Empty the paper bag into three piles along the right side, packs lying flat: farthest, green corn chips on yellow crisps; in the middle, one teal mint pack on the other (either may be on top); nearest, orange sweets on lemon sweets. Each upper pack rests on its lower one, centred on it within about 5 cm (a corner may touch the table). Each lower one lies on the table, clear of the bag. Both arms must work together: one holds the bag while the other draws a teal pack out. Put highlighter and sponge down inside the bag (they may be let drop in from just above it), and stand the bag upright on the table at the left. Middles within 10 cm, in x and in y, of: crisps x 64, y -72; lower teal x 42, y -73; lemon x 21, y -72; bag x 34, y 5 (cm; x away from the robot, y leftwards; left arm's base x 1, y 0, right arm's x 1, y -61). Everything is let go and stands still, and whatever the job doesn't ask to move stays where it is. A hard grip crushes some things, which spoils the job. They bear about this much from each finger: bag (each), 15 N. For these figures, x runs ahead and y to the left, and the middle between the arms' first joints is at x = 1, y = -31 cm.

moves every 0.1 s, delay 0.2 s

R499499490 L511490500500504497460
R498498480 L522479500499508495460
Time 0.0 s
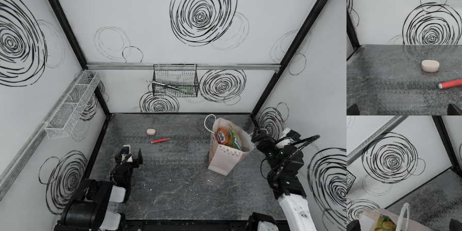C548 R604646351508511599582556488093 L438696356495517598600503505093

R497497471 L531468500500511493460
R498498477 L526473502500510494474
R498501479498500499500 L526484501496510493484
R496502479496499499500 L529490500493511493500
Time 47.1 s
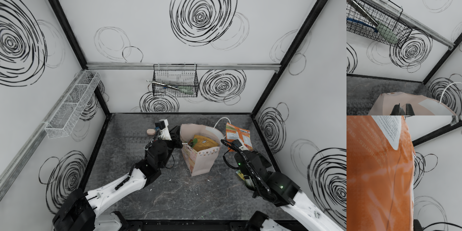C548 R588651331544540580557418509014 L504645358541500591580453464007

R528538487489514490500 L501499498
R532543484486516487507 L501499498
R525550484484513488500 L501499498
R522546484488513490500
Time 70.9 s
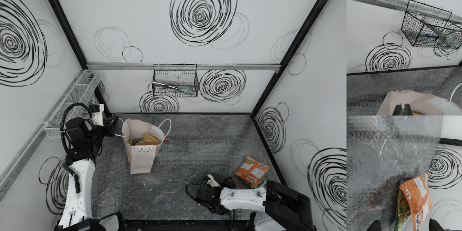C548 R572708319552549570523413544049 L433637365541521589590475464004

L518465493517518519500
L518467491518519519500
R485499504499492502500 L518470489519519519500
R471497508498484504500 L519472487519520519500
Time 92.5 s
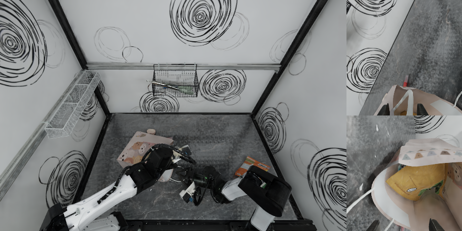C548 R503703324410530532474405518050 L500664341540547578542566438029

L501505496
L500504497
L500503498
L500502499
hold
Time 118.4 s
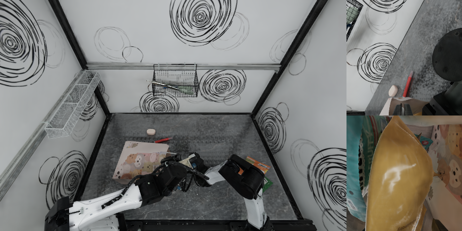C548 R483699335403518517478405479056 L503664332527540588547574452003

R505503492502498496495
R506498490503498496494
R506495489504498496494
R506501491502499496494
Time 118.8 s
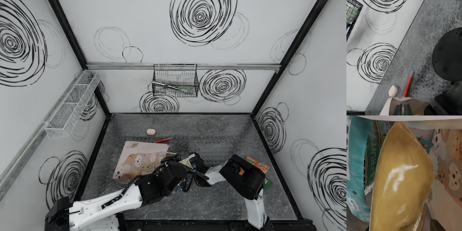C548 R483698334403519517478406476051 L503664332527540588547574452003

R505510493500499495500
R504516494497500495500
R504518495496500495500
R504517495496500495500
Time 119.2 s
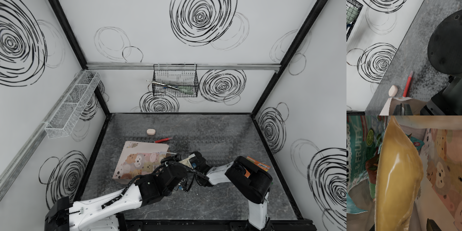C548 R484693334403517517479407470045 L503664332527540588547574452003

R504516495496500496500
R503514496497500496500
R501509497498500498500
R500506499
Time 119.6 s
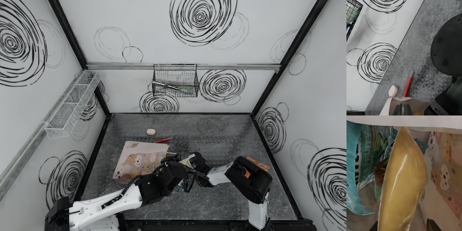C548 R485696333403520517476407472045 L503664332527540588547574452003

R500504499
R500503500
R500503500
R500502501
R500502501
R500502501
R500502501
R500502500
R500502500
hold
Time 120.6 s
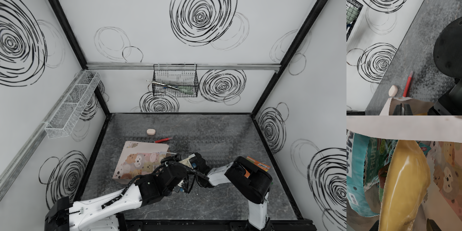C548 R485697332404521516475407473045 L503664332527540588547574452003

hold
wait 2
R500499500500500500495
R500499500500500500495
R500500500500500500495
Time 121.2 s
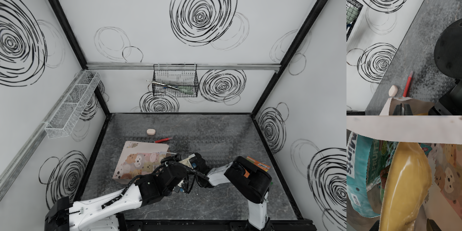C548 R485698332404521516475407473042 L503664332527540588547574452003

hold
hold
hold
hold
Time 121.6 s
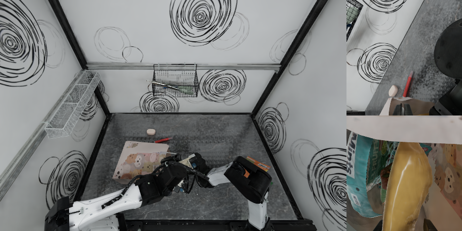C548 R485698332404521516475407473038 L503664332527540588547574452003

hold
R500500500500500500495
R500500500500500500495
hold
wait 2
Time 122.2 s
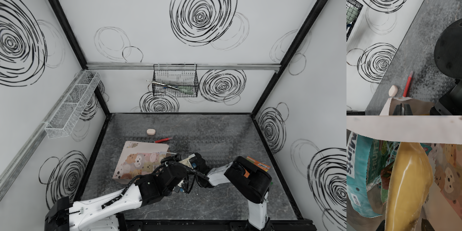C548 R485698332404521516475407473033 L503664332527540588547574452003

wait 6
R500500500500500500495
R500500500500500500495
R500500500500500500494
hold
hold
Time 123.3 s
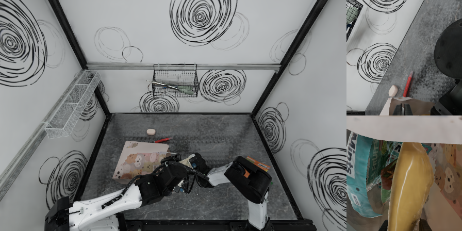C548 R485698332404521516475407473028 L503664332527540588547574452003

hold
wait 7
R500499500500500500495
R500500500500500500495
R500500500500500500494
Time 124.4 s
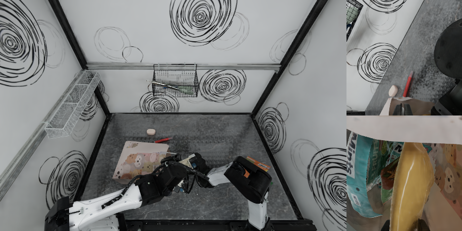C548 R485698332404521516475407473024 L503664332527540588547574452003

R500499500
hold
hold
hold
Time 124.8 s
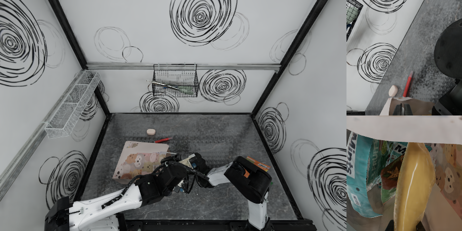C548 R485698332404521516475407473018 L503664332527540588547574452003

hold
R500500500500500500495
R500500500500500500495
hold
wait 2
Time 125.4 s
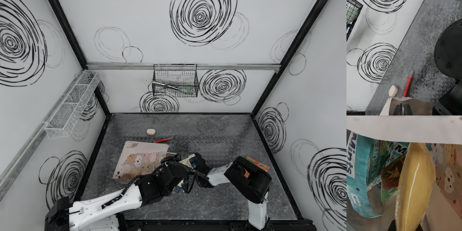C548 R485698332404521516475407473014 L503664332527540588547574452003

hold
R500500500500500500495
R500500500500500500495
hold
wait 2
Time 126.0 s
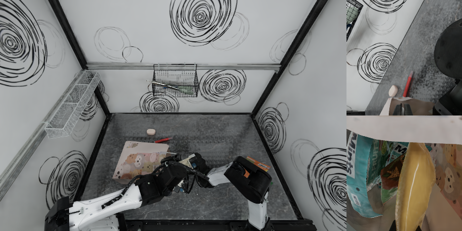C548 R485698332404521516475407473011 L503664332527540588547574452003

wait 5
R506496502496495500500
R513492503492490501500
R519488502489485502500
R523484500486482502500
R528479495485482503500
R531473489485481503500
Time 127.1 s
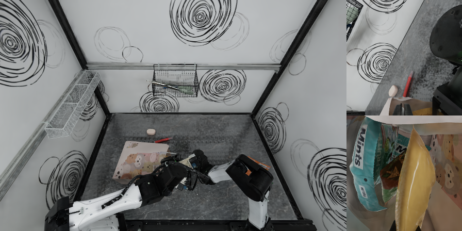C548 R489698334403522509477405478011 L503664332527540588547574452003

R536471484487486504500
R539472478489489504500
R532479477491492503500
R532484476492496502500
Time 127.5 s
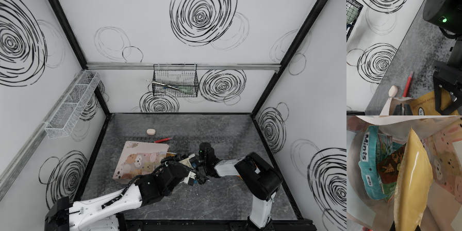C548 R499693334402520496480403488010 L503664332528540588547574452003

R534485474493499502500
R534486475494501502500
R536486475495503502500 L497502500
R537485481497506502500 L497502500
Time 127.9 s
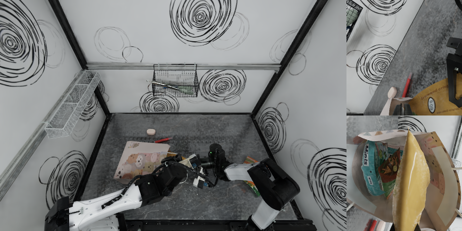C548 R510689329402518496482402494010 L504664332529539587547574451003

R538485484498507501500 L497502500
R540485491498510501500 L497502500
R541489496496512500500 L498502500
R533495498495510499500 L497502500
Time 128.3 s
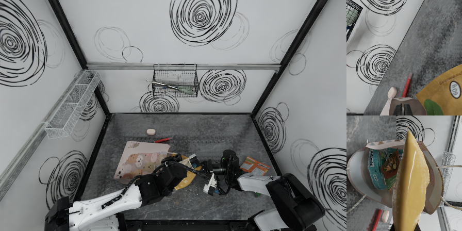C548 R522686324402517505483402497010 L504664332529539587547574451003

R528499506494513498500 L497502500
R526501514494517498500 L498502500
R530504523493522497500 L498502500
R532503528493526497500 L498502500
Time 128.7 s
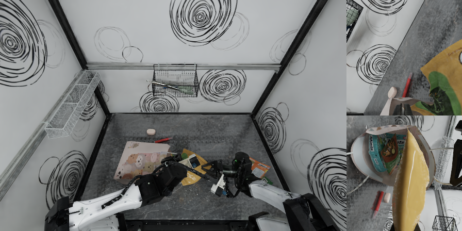C548 R533683325403518519482402501010 L504664332529539587547574451003

R533503531494527497500 L498502500
R534504532494528498500 L499502499
R535505534494528498500 L499502499
R535504535494528498500 L499502499
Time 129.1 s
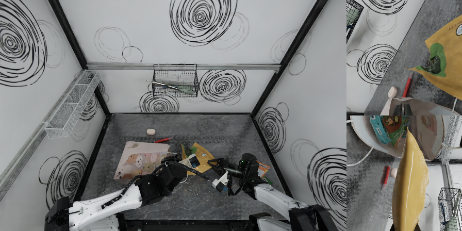C548 R542684334412522542480402509010 L504663332528539588548574452003

R536503537495529498500 L499502500
R536502539495529498500 L499502500
R527499530497521499500 L499502500
R527497533498521499500 L499502499
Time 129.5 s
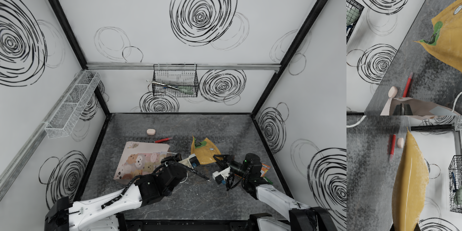C548 R551687343427528562481404520010 L504663332528539588548574452003

R528495538499523499500 L500502499
R524493533500519499500 L500503499
R525492537502520499500 L499503500
R526490540503522499500 L499503500
